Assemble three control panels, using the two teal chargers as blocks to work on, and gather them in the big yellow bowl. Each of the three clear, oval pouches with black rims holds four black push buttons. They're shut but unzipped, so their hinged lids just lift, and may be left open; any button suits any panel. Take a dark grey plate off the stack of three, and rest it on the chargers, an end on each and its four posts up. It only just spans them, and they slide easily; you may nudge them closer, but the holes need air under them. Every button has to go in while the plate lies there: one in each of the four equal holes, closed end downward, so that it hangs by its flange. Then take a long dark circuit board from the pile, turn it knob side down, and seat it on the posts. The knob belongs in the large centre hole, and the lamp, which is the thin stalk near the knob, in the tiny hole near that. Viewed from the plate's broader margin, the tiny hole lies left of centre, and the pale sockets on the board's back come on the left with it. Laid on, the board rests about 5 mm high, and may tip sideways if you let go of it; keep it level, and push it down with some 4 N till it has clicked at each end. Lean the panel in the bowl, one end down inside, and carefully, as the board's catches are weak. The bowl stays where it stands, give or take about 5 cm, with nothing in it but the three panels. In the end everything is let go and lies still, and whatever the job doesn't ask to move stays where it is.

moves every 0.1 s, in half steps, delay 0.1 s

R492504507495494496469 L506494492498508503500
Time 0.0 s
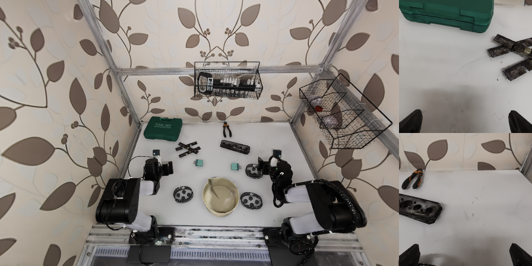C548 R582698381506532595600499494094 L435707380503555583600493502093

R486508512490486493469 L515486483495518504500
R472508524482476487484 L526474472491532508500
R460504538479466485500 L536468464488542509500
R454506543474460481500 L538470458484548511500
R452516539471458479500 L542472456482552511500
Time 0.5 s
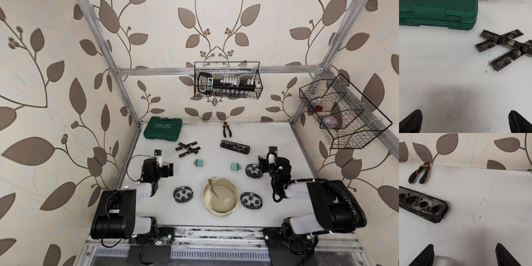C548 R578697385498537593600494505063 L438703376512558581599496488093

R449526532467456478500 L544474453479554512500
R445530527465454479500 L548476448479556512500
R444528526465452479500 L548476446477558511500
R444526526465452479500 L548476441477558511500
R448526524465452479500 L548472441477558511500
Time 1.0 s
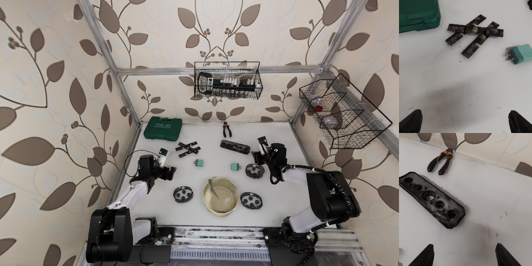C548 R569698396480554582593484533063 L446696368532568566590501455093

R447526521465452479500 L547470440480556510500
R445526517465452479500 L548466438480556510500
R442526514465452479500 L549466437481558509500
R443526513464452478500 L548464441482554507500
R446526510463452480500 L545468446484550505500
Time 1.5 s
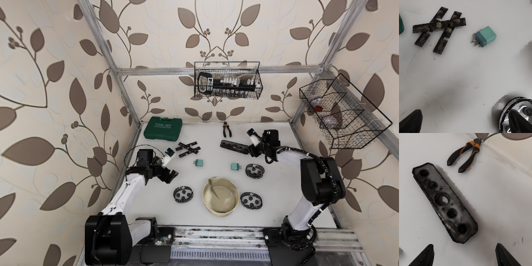C548 R561699404470568567581480556063 L452690361542576549574503433093

R447526508463452480500 L532482459486536502500
R449526502463452480500 L521492471490522500500
R450526500460452480500 L514496481492512497500
R451526496460452480500 L512494487496508495500
R454526491459454482500 L513490492499508494500
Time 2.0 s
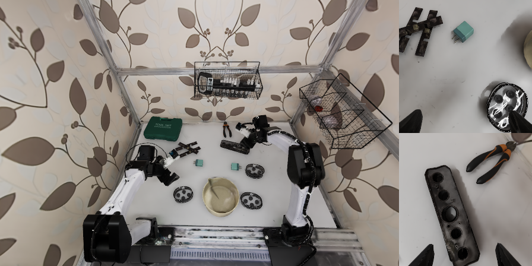C548 R551700414465582545558482579063 L455688356546580538563501422093

R460526480460458483500 L514490495499506494500
R467524473462464487500 L512490497499506494500
R477522468468472489500 L510490497501504496500
R481520469472478491500 L507492500
R484518471476482495500 L504494501
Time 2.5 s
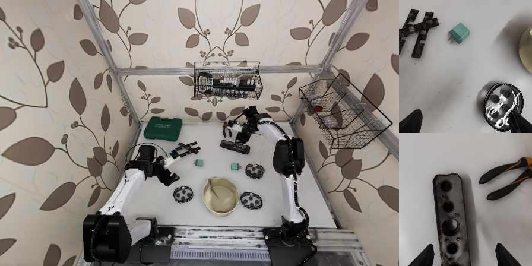C548 R546701418466590529542487590063 L456687356548580536561499421093

R484516478479484495500 L502496501
R484516481481486496500
R483514483482486497500
R487516478482488497500
R490516473484492498500
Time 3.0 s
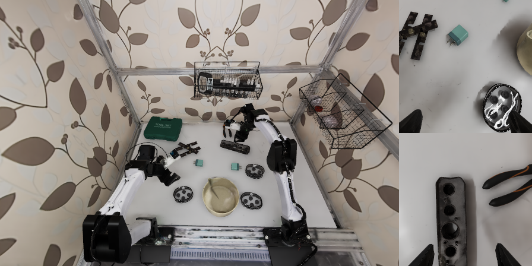C548 R544701420467592522535490593063 L457687356549579536560499420093

R493516472486494499500
R495516474487494498500
R492514477488494499500
R493514480490496500500
R493512482492496501500
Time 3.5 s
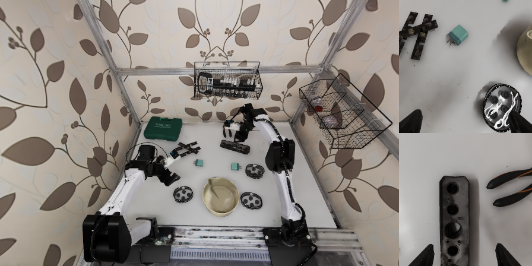C548 R544702418467593519533492594063 L457687356549579536560499420093

R494508488494498501500
R496508492
R496506495
R500506497
R498502499
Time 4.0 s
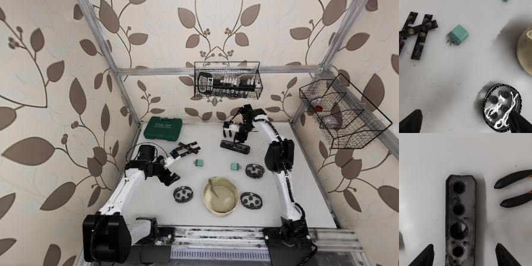C548 R543703417467593516532495595063 L457687356549579536560499420093

hold
hold
hold
R503522502
R508540503
R509534504
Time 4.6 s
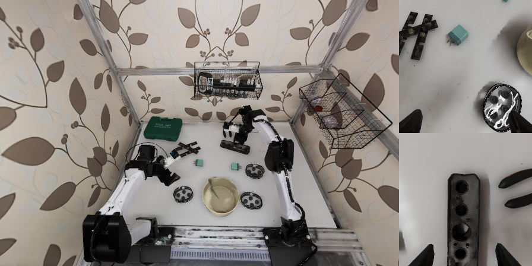C548 R543707415467593513532498595063 L457687356549579536560499420093

R506516512509502502500
R504504518510502503500
R507502515509502502500
R505492516510502503500
R507492515509502502500
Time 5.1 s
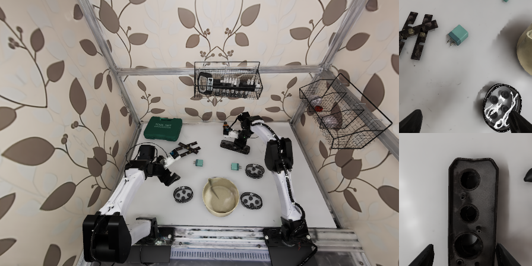C548 R543716414468594510531501595063 L457687356549579536560499420093

R506492512506502502500
R505488514507502500500
R504494511506502502500
R507500508
R508496506
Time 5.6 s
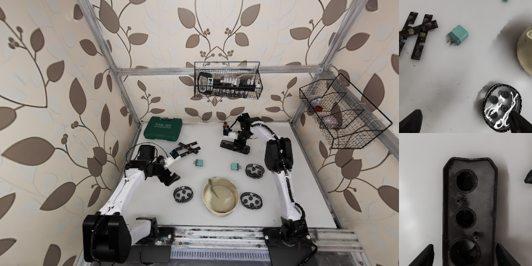C548 R543719414467594511531500595063 L457687356549579536560499420093

R506488509
R503480512507502500500
R506480512
R507480510
R507480510
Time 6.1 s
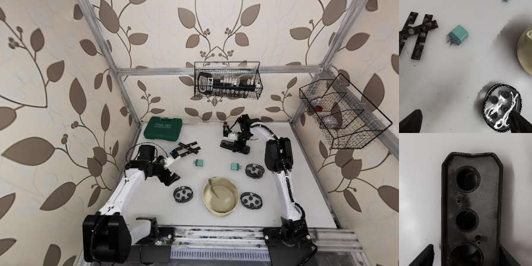C548 R543720414467594511532500595063 L457686356549579536560499420093

R506480509
R504480508
R504480508
R504482508
R504482508
R502484507
R502488504
R500494503
hold
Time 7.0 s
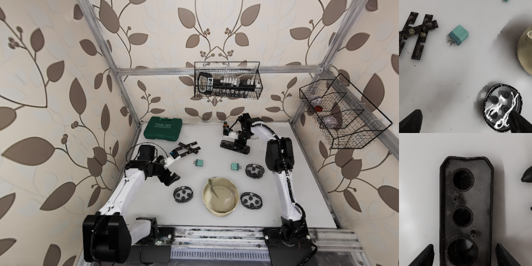C548 R543718415467593513532498595063 L456686356549579536560499420093

hold
hold
R500502500498500499494
R500502500498500499494
R500504500498500499488
R502510494496500499488
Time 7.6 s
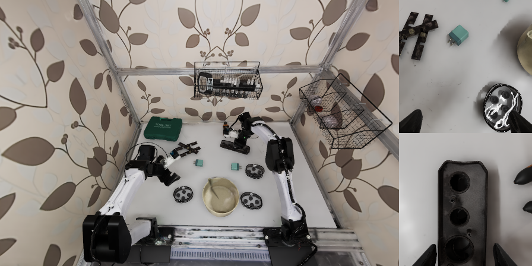C548 R543717416467593515532497595056 L456686356549579536560499420093

R500512493496500499488
R500512493496500499492
R501512496
R501512496
R501512496
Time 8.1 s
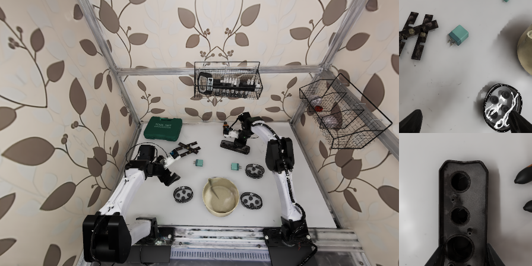C548 R543716415467593514532497595040 L456686356549579536560499420093

R500510497
R500510497
R498484496500500500500
R495460494504498501500
R478426479506496502500
R464394464506494502500
R446400448508490503500
R429424438509488504500
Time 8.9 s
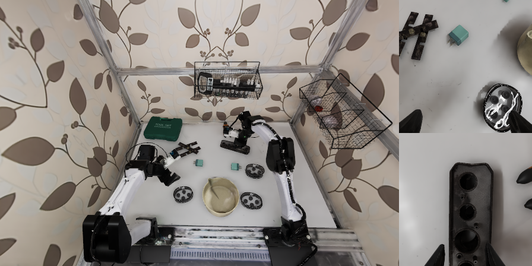C548 R542711413467593513531498595040 L456686356549579536560499420093

R429462435506488502500
R432490440506490502500
R436500448508492503500
R438496452509492504500
R433486456511492506500
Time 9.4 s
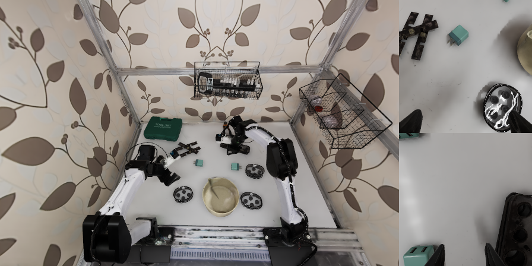C548 R529710397467594507522501598040 L456686356549579536560499420093

R433482463512492507500
R439484465512494507500
R451484472511496506500
R463484480511498506500
R469484487511498506500
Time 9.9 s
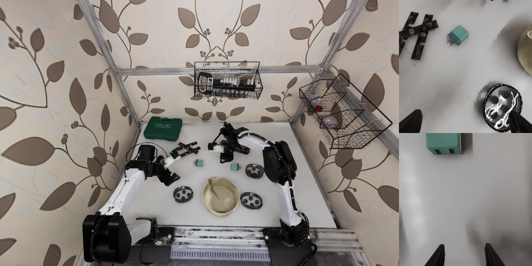C548 R519714386467594504516501599040 L456686356549579536560499420093

R473484490511498506500
R476482492509498504500
R478480493509498504500
R479480495509498504500
R480482493509498504500
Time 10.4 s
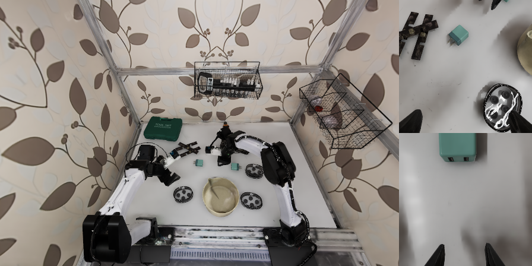C548 R516716383467594504514500599040 L456686356549579536560499420093

R480482493508498506500
R480478493508498506500
R484474498508500506500
R486470502508500506500
R488470503508500506500
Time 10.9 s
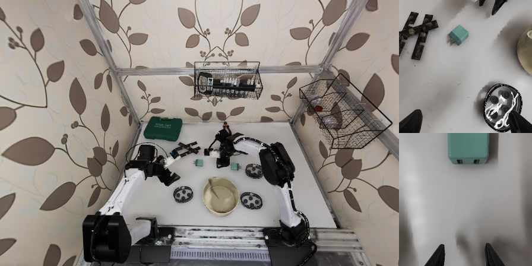C548 R514718381467594504513501599040 L456686356549579536560499420093

R488470503508500506500
R488470503508500506500
R488470503508500506500
R490474503508498506500
R494484501505498504500
hold
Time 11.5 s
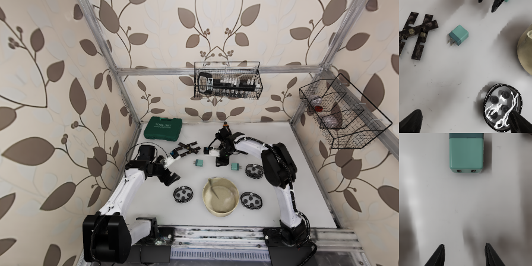C548 R513714382465593507513497599040 L456686356549579536560499420093

R500506497
R500506497
R501506498
R500504500
R498504499
R500504500
R500504500
R500504500
R500504500
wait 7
R518498516498504499523
R537494534498508499523
R552488551498510499512
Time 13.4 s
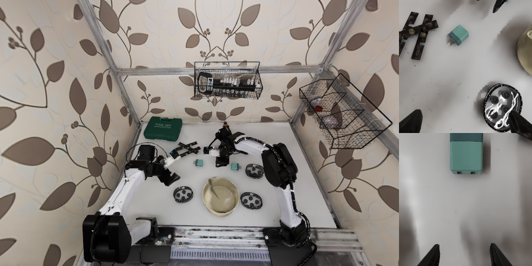C548 R513713382464593507513497599057 L456686356549579536560499420093

R567484564500512500500
R568484563498512499500
R566484556498510499500
R561486552497508498500
R562486551497508498500
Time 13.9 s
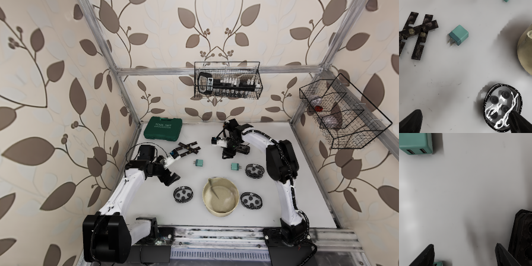C548 R525710396465593512521495598063 L456686356549579536560499420093

R545492533497506498500
R548494533496506499500
R549496534496508499500
R550494544497508500500
R549494538497508500500
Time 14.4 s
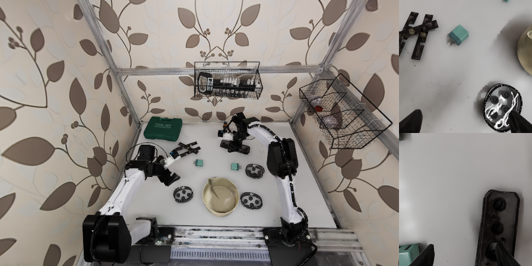C548 R534707406466593514526495596063 L456686356549579536560499420093

R541504528496506499500
R530514517496504499500
R522522511
R516522509496502499500
R516516512
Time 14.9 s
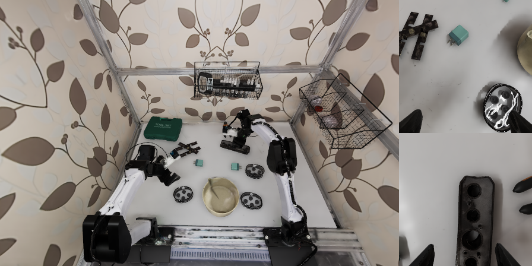C548 R540709412466593515530496595063 L456687356549579536560499420093

R518510513500504500500
R518508513
R517510515
R514512515
R510510510
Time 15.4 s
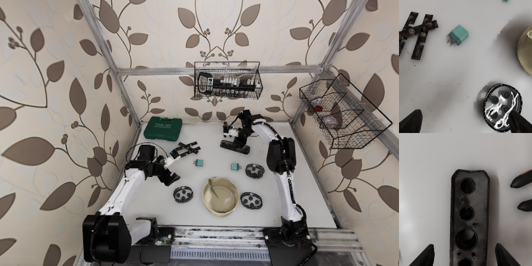C548 R542711414466593515531496595063 L456687356549579536560499420093

R508504506
R506500505
R506500505
R506500505
R506502502
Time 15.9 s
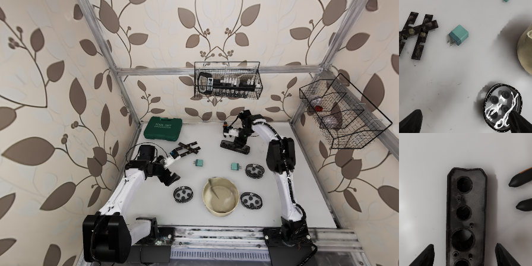C548 R543711415466593515531496595063 L456687356549579536560499420093

R504502501
hold
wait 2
R500512500498502499500
R500520500
R500522500
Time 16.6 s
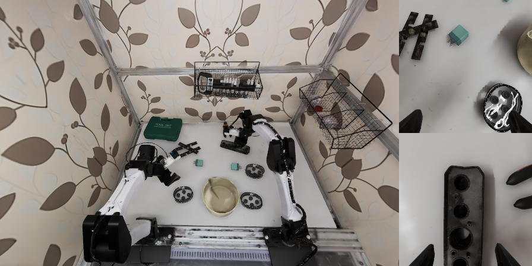C548 R544712415466593515532496595063 L456687356549579536560499420093

R500524497
R501526496496502499500
R501526496
R501526498
R501524498
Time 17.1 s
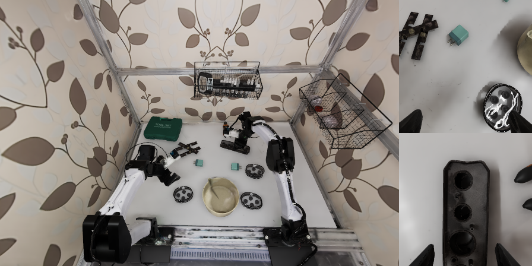C548 R544715415467593513532498595063 L456687356549579536560499420093

R501520498
R500516497
R501510498
R501510498
R501510496
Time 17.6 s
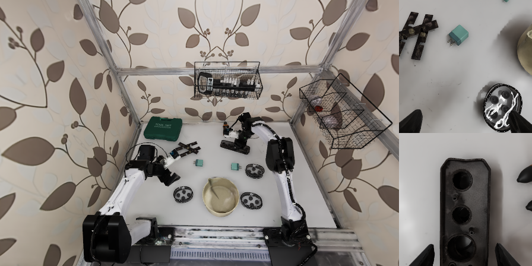C548 R544717415467593514532497595063 L456687356549579536560499420093

R501510496
R501508496
hold
hold
hold
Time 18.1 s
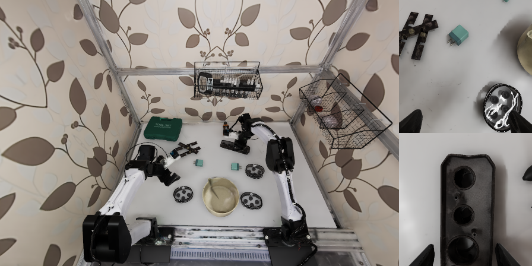C548 R544718414467593513532498595063 L456687356549579536560499420093

hold
R500494500498500499494
R500492500500500500494
R500492503
R499492504
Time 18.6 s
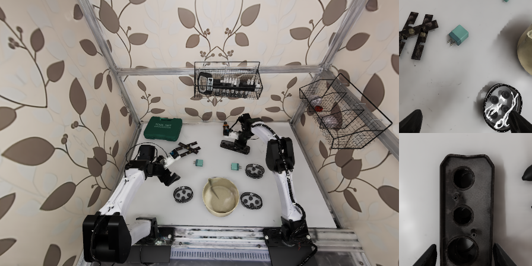C548 R544718414467593513532498595057 L456687356549579536560499420093

R499492504
R500492503
R499492504
R499492504
R499492504
R499496502
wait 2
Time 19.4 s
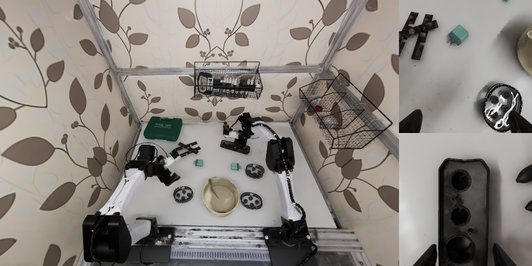C548 R543717415467593514532497595057 L456687356549579536560499420093

hold
hold
hold
R501502498
R501502498
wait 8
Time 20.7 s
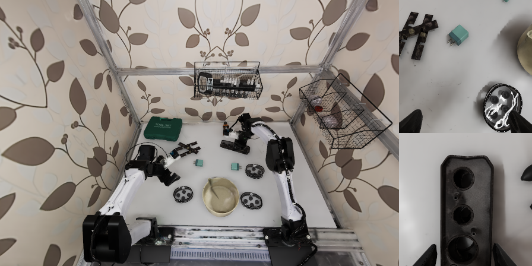C548 R544718414467593513532498595057 L456687356549579536560499420093

hold
R500498500500500500494
R500498500500500500494
R500498503500500500488
R499498502500500500488
R500498503500500500490
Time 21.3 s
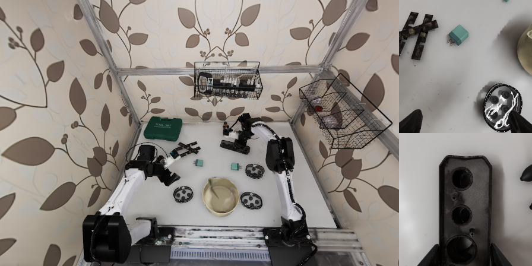C548 R544718415467593513532498595051 L456687356549579536560499420093

R500498503500500500494
R500498503500500500494
R500498503500500500494
R499500502500500500504
hold
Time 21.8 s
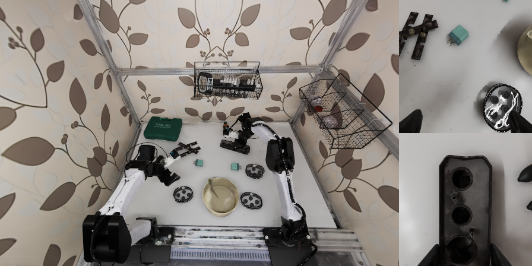C548 R544717415467593514532497595050 L456687356549579536560499420093

R501506498
R501504498
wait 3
R496476499503500500500
R491452498507500500500
R473440480509496502500
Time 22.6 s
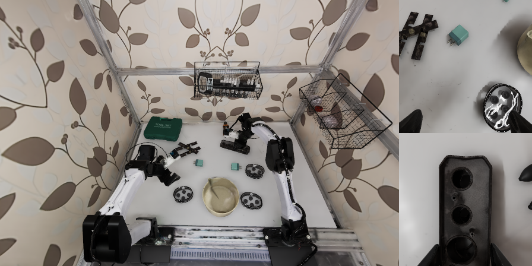C548 R544717415467593513532498595050 L456687356549579536560499420093

R456430462510492503500
R451426459510492503500
R436430455513490502500
R431446452510490503500
R438462447509490502500
